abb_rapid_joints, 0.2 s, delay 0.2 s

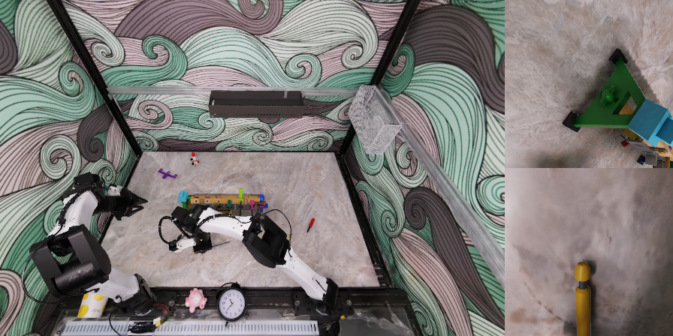R joints 65 139 115 -63 -5 -43, 195 139 24, -3 10 -99, 95 31 0, 35. L joints 31 86 65 -56 37 -22, 311 366 159, 46 -44 -78, 57 -53 63, 29. Camera -134 -53 896, 65 -1 -76, 0 -100 1
T_ROB_R: MoveAbsJ [64.8,138.5,115.2,-62.5,-4.7,-43.0], vmax, fine, tool0;
T_ROB_R: g_MoveTo 35.1;
T_ROB_L: MoveAbsJ [30.6,86.5,65.4,-55.9,37.2,-21.7], vmax, fine, tool0;
T_ROB_L: g_MoveTo 29.2;

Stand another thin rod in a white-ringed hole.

T_ROB_R: MoveAbsJ [65.1,139.2,114.4,-61.5,-4.5,-42.4], vmax, fine, tool0;
T_ROB_R: g_MoveTo 34.9;
T_ROB_L: g_MoveTo 29.6;
